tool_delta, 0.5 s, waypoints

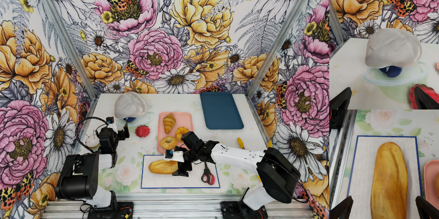R 40 808 318, -65 75 -5, -4 3 100, 93. L -269 765 528, -1 27 96, 100 -6 3, 93. Camera 886, -1 76 65, 100 1 0

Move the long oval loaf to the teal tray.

R492509530494501501500
